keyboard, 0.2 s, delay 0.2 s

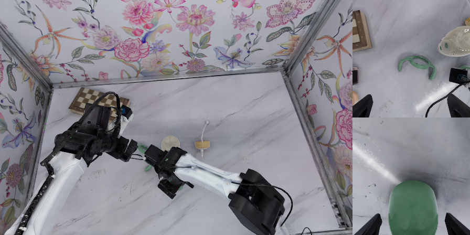R -16 870 196, 3 100 -1, 64 -1 77, 78. L -192 709 296, 22 89 40, 87 0 -50, 92. Camera 902, -2 88 47, 100 2 0

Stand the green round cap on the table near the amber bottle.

R> d29 r21 w3 z2
